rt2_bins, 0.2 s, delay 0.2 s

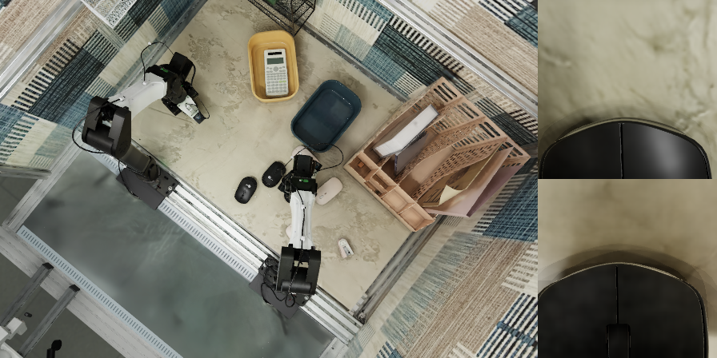R 263 -142 25, -3 -2 -100, 3 -100 1, 72. L 268 366 17, -1 0 -100, -99 14 1, 61. Camera 202 -97 1187, 3 5 -100, 62 -79 -2

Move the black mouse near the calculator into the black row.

0 148 124 133 146 107 173 66 132 129 150 129 124 128 132
